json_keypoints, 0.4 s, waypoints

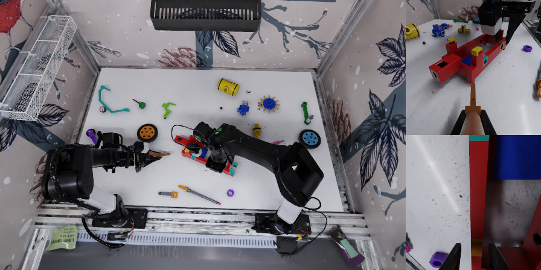R 201 -59 58, -1 1 -100, 93 -37 -1, 31. L 231 179 62, 23 -94 -25, -97 -23 -1, 15. Camera -100 -22 908, 45 3 -89, 4 -100 -1
{"right": {"points": [202.0, -60.5, 177.5, 177.2, -49.4, 57.8, 224.8, -68.5, 57.2]}, "left": {"points": [203.9, 292.3, 91.8, 214.0, 175.3, 61.5, 248.4, 183.5, 61.9]}}

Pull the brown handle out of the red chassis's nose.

{"right": {"points": [205.8, -89.2, 248.4, 185.9, -66.8, 129.4, 233.7, -85.2, 129.0]}, "left": {"points": [241.4, 294.1, 129.9, 260.2, 179.9, 96.8, 279.6, 184.8, 97.0]}}
